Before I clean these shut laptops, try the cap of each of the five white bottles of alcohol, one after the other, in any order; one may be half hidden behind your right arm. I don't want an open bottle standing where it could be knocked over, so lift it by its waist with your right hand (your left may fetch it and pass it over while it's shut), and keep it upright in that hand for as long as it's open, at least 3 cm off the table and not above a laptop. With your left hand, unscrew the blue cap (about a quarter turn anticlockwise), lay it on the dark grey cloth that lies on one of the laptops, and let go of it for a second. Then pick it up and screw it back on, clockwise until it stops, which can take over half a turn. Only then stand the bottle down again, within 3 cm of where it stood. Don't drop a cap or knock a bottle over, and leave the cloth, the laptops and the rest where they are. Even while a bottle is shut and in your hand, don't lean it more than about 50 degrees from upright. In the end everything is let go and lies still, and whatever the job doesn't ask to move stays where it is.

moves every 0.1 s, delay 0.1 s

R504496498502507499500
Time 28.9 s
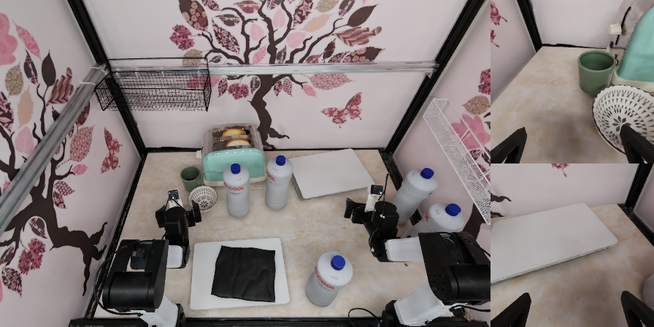C549 R600706382507540592599507490095 L436705380475535590597505524095

R508492496504514498500
R513489493506521498500
R515484492509524497500
R520480492511527496500
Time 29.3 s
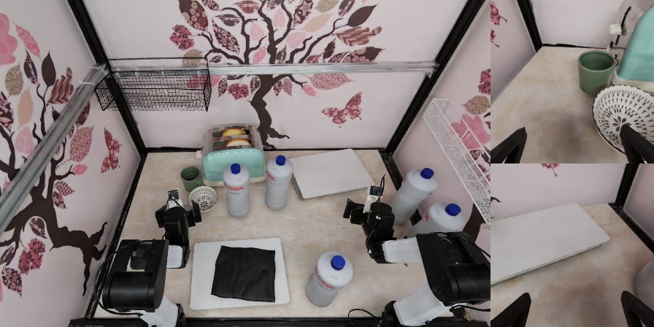C549 R601706381520538590597504477095 L436705380475535590597505524095

R523477491512529496500
R524478490511529496500
R525480489510530495500
R526480489510529495500
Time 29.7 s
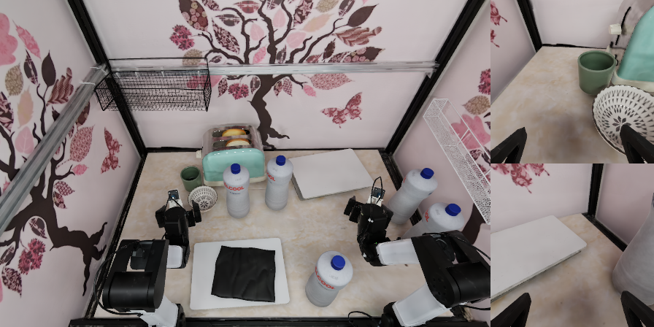C549 R606702378543530585589501455095 L436705380475535590597505524095

R525479490510529494500
R526477490510529494500
R525477490510529493500
R526479489509528493500
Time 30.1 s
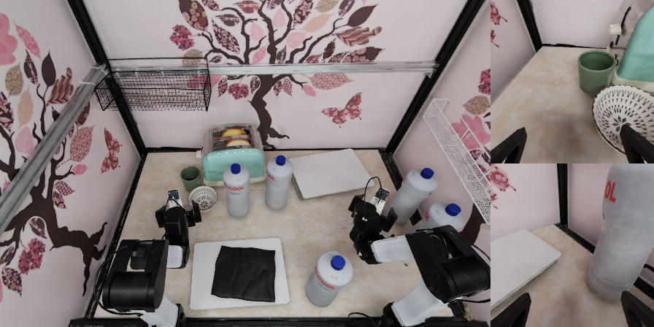C549 R612698376565521573575499434095 L436705380475535590597505524095

R524481488508526494500
R520484489506521495500
R517485491506518496500
R515488492504515497500
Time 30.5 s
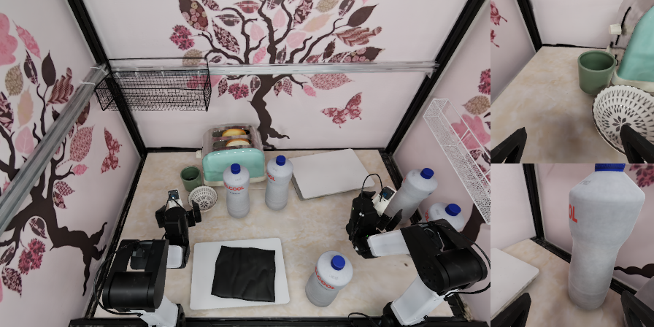C549 R618694374579513560561498421095 L436705380475535590597505524095

R512490494503512497500
R512490494503511497500
R511492495502510497500
R511492495502510497500
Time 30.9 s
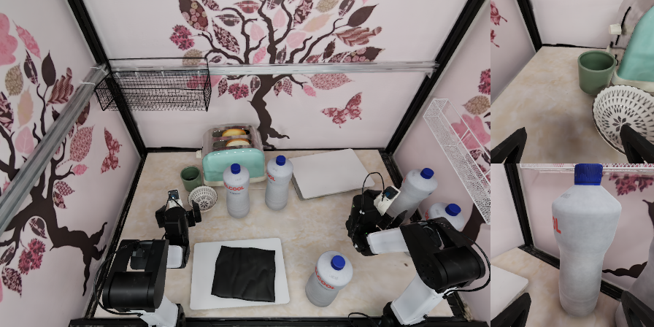C549 R621692372584510553553499415095 L436705380475535590597505524095

R509492496502509498500
R507493498502507498500
R504495499501505499500
R503497499500504499500
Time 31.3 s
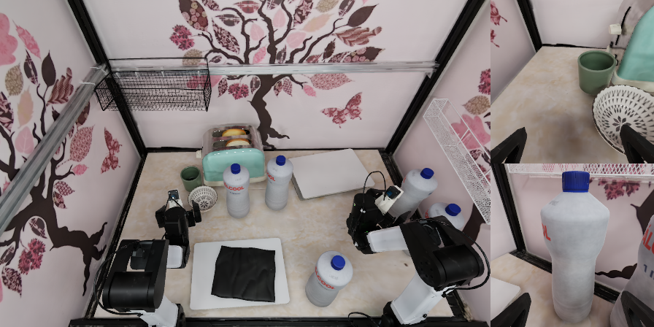C549 R623691372587508548549499413095 L436705380475535590597505524095

R502497500
R502498500
hold
hold
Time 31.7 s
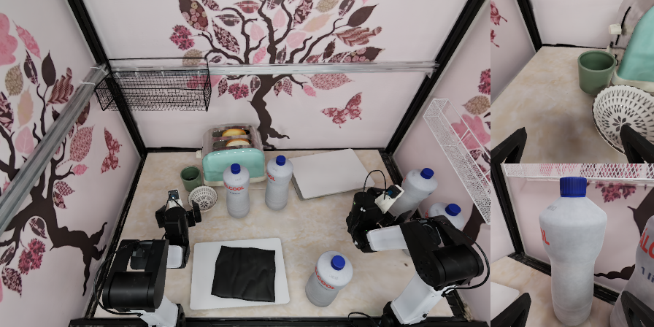C549 R623690372588508547547500412095 L436705380475535590597505524095

R501502499
hold
hold
hold
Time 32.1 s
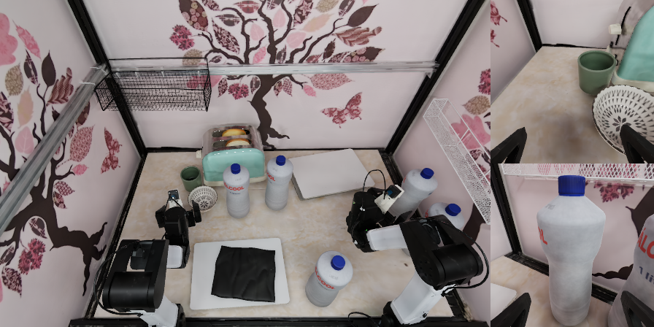C549 R623690372589508546546498411095 L436705380475535590597505524095

hold
R508507510502506498500
R515514519503513496500
R524513520503514496500
R528504513504512497500
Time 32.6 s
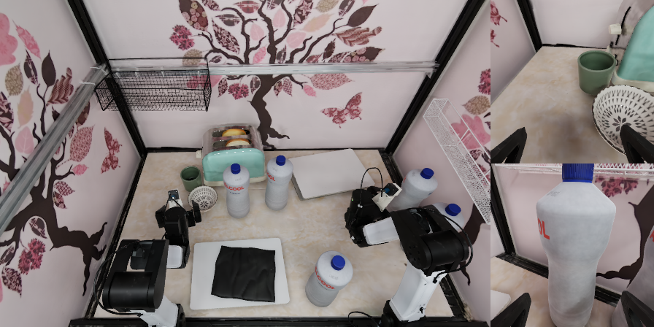C549 R627697377593506537537494407095 L436705380475535590597505524095

R521491504506508498500
R517490504506505498500
R513495505504502498500
R509498504
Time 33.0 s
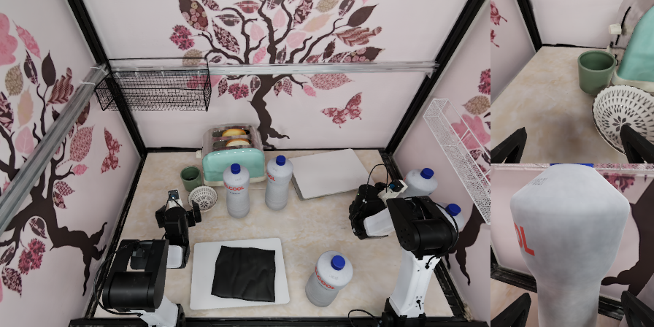C549 R634696378596503529529497404095 L436705380475535590597505524095

R510497504
R509496506503499500500
R506497507502498500500
R506498507
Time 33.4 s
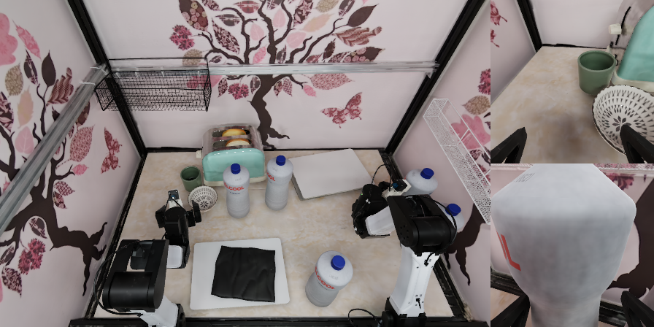C549 R638695379596502526526498404095 L436705380475535590597505524095

R506500506501498499500
R506501506
R507501506
R507499505
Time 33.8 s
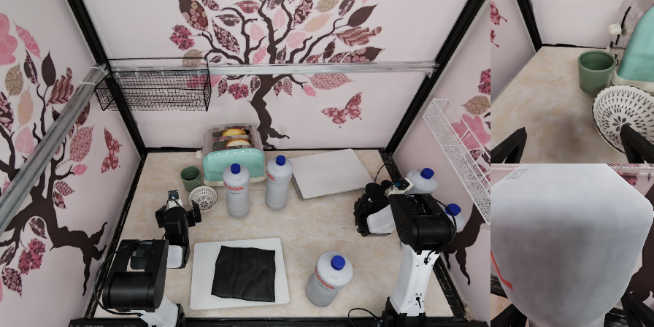C549 R640695380597502526526498403095 L436705380475535590597505524095

R506498505
R503498504
R501499504
R500499503
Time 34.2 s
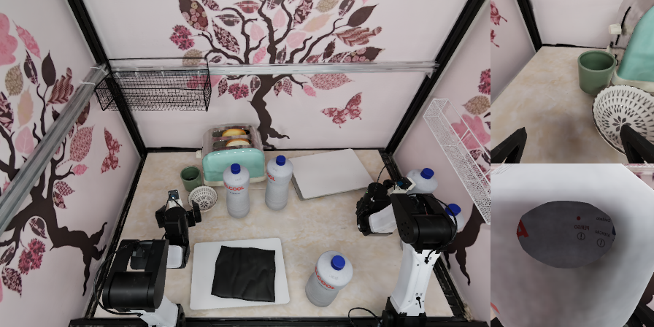C549 R642695380597501526526498403095 L436705380475535590597505524095

R499499503
R499499503
R499499503
R499500502
hold
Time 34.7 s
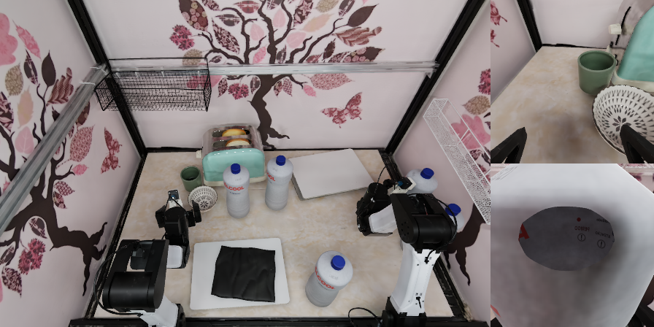C549 R642695381596501527527499404095 L436705380475535590597505524095

hold
hold
hold
hold
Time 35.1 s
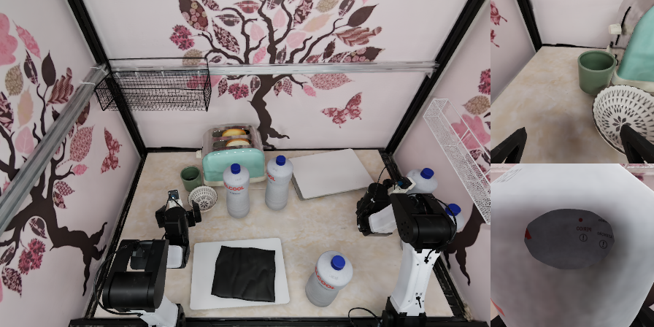C549 R642695381596501527527499404095 L436705380475535590597505524095

R500501499499501500460 L500500500500500500460
R500501499499501500460 L500500500500500500460
R501501498499502500460 L500500500500500500478
R501501498500502500460
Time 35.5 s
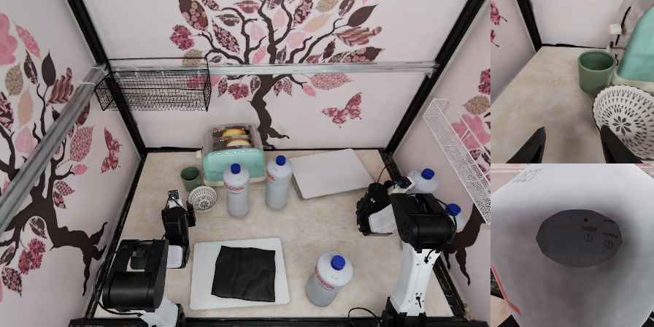C549 R642695382596501529529499404077 L436705380475535590597505524055

R501501498500502500460
R501501498
R501483499506501500490 L514488498500508500500
R501465500512501500490 L528476496499516500500
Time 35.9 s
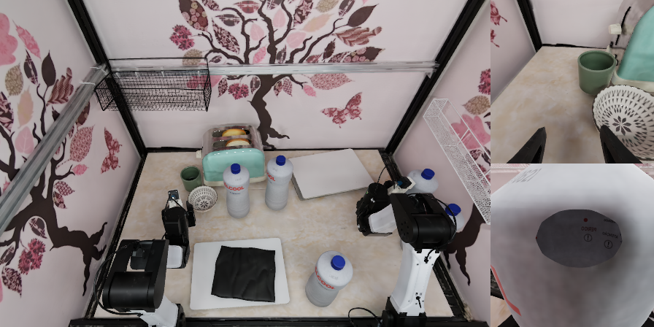C549 R642695382596501528528499404077 L436705380476536590597505524054

R493444506514497500490 L540463493500522499500
R485424511517492499490 L548457492500526499500
R486426510519493499490 L536473496499520500500
R475425517521485499490 L537477494497521501500
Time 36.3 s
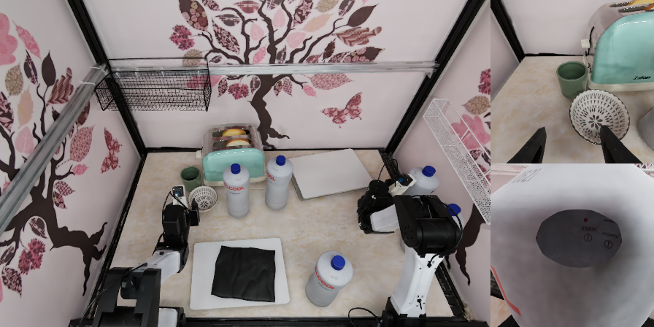C549 R640688382596501530530499404077 L447693378495533594600503504054

R466431522519478499490 L539476491496523501500
R462440521516474499490 L543466488497525500500
R462444518516472499490 L544457489500525500500
R469451512516476499490 L538466489499522500500
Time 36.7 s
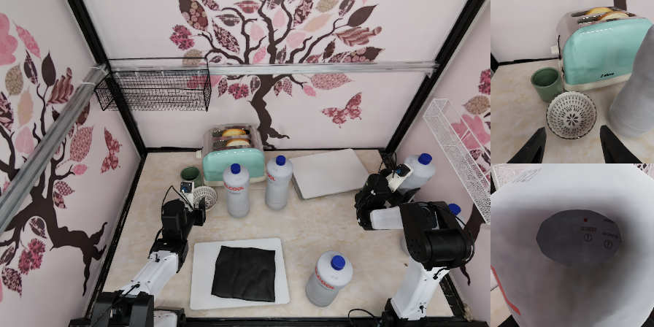C549 R631679387588499547547502412077 L457685375514536592599503484054

R472459506516477499490 L537473487498521501500
R472461503517476499490 L537473485497521501500
R473459501518477500490 L534470487499520501500
R471453500521476500490 L535464487501521500500
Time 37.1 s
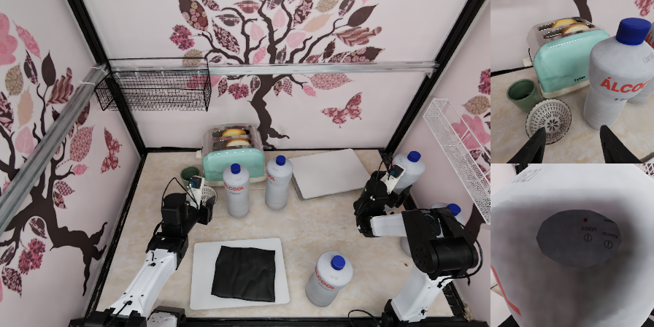C549 R625682387578502562562497422077 L467678372531539587594502465054

R470448500523475501490 L536464486501521500500
R471447499524477501490 L535468485500520500500
R470445499525476501490 L537465485501521500500
R468442499526475501490 L538465485501522500500
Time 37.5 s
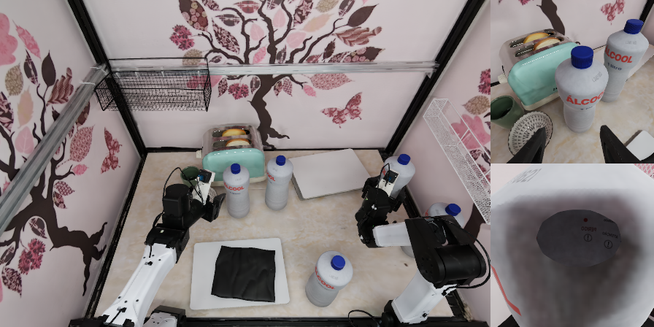C549 R619685387565505576576495435077 L476670369546540579586501449054

R470439498527477502490 L535469487501520500500
R467435498528476502490 L537471488500521500500
R465433499528475502490 L539474489499521501500
R471431498529480502490 L530480491499517501500
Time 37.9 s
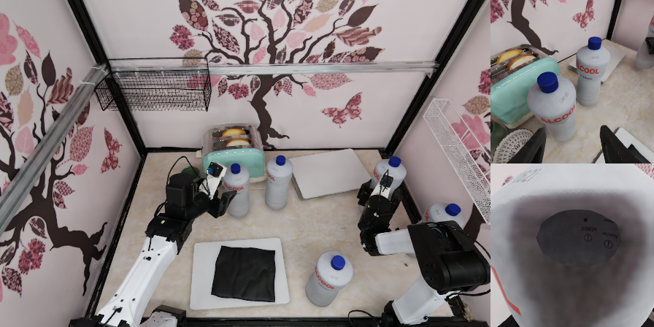C549 R612687386549508587587495451077 L487662367560540569575501434054

R479431499529486503490 L519485492501511500500
R481430499529488503490 L513488492501509500500
R477429496529484503490 L524482492500513500500
R479429495529485503490 L523481494501512500500
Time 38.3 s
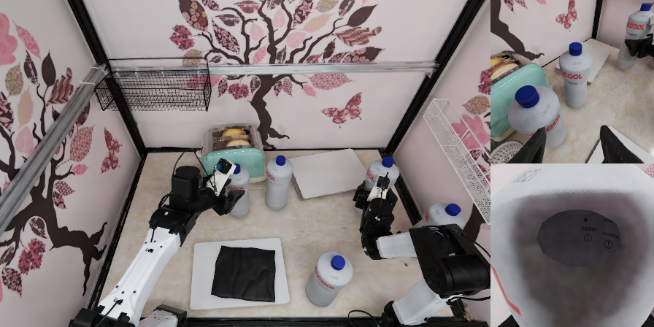C549 R608688386539508592592496461077 L492660366566542562569500427054

R483428496529488503490 L517482495502510499500
R488427498529492503490 L507489494502506499500
R492427497529495503490 L504491495502504499500
R494427497529496503490 L504490497502503499500
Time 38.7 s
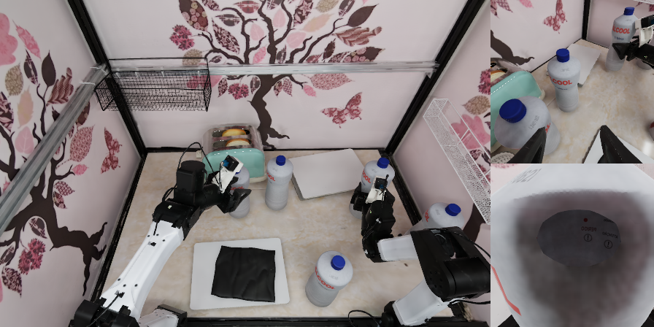C549 R605688386532509594595496468077 L496658365570542558564500423054

R494427497529496504490 L503490498503503499500
R486430495528490503490 L516483496502509499500
R483438495526488502490 L521481496502511500500
R477451494521483501490 L532479495501515500500
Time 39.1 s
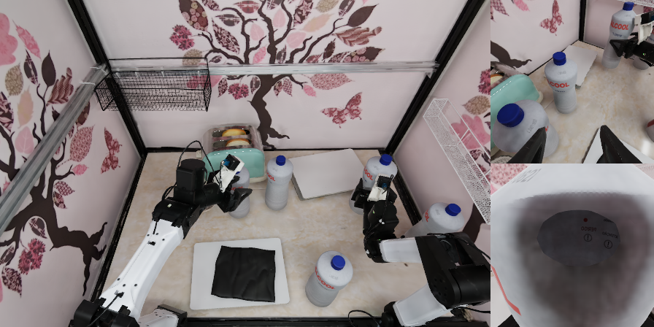C549 R602679386527499596596501473077 L499653365573540554559501419054

R473465492516480500490 L537484493499518501500
R474473491513481499490 L533489493498516501500
R472473490512480499490 L534490492497517502500
R472472490512479499490 L535490490497518502500
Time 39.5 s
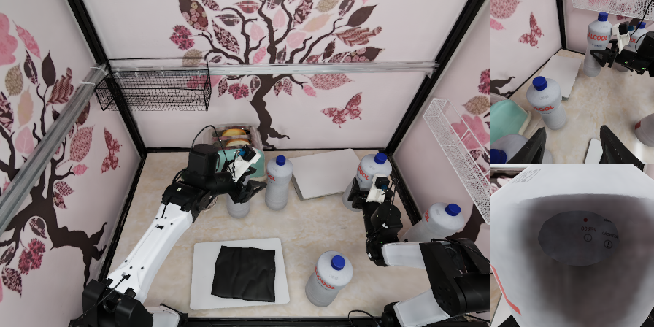C549 R595678384509497600600501491077 L510647364581540542545501411054

R475471490512481499490 L533490491497517501500
R474473490511480499490 L535492490497518501500
R472477489510479498490 L536493488497519502500
R474480489509480498490 L533493489497517502500
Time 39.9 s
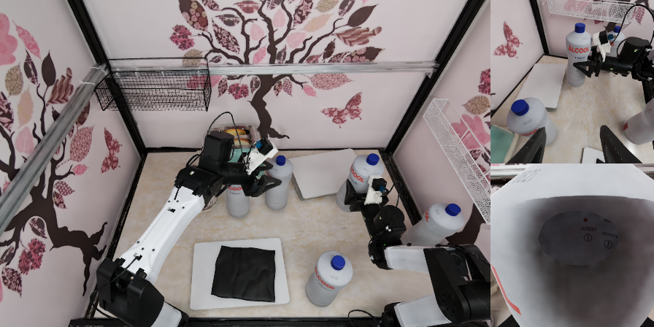C549 R588676382490495599600500510077 L522642363587541526528501404054

R473481488508479498490 L535494487497518501500
R472481488508479498490 L535495485497519501500
R475481488509481499490 L533496487497517501500
R471482486508478499490 L521502489496512502500
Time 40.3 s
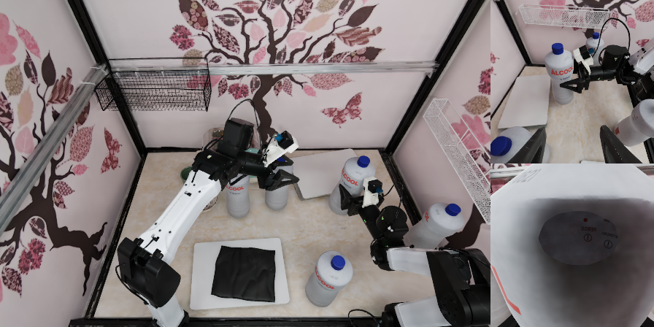C549 R580677380471497596596500529077 L534637361591540510510502401054

R468484485507475498490 L507507491496506502500
R465486483506473498490 L500507494496503502500
R463485481506471498490 L500506496497502501500
R463483481507470499490 L500504497
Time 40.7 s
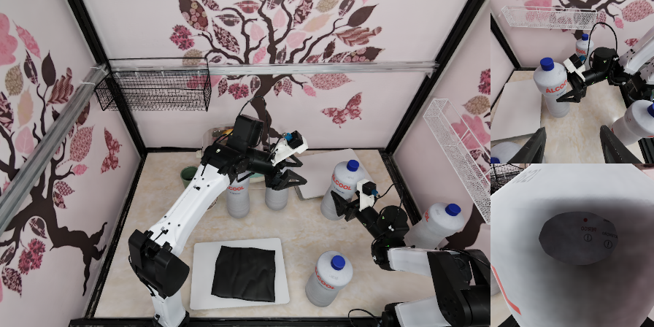C549 R572679375449501586586501551077 L535638359591542505505500400054

R464482481507470499490 L501504499
R465480483507470499490 L501503499
R465482483506470500490 L501503500
R466487482504470500490 L501502501
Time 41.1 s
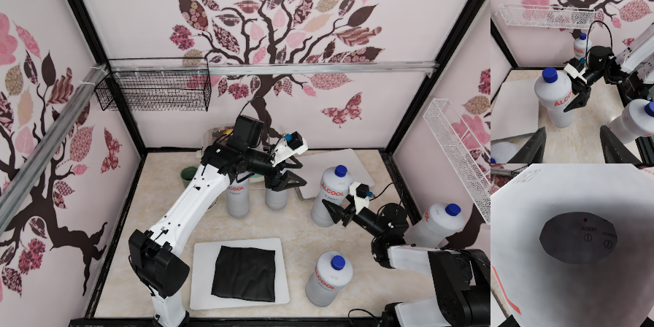C549 R562677370427501569569501573077 L535638358591542503504499400054

R467492481502470500490 L500502501
R476495486502478500490
R477495486502479500490
R479495487501480500490
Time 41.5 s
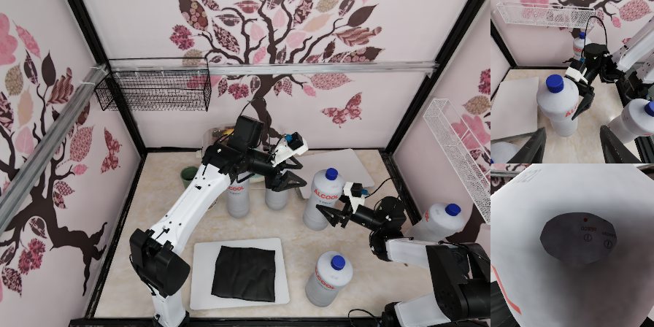C549 R555677365414501550550502586077 L536639359591542503504498400054

R480495489501481500490
R485495492501486500490
R487498493501487500490
R488499494500489500490
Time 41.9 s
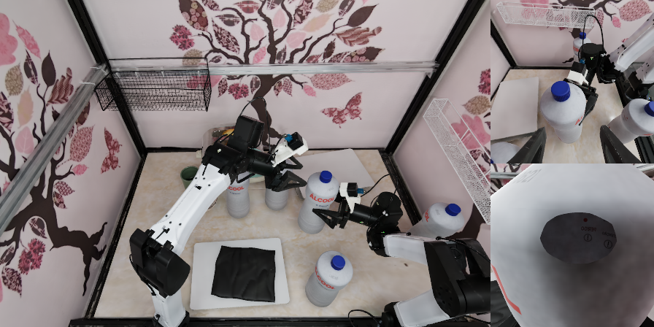C549 R551675362407501537537502593077 L536639359591542503504498400054

R488499495500489500490
R489499495500489500490
R489500495500489500490
R490501496500490500490
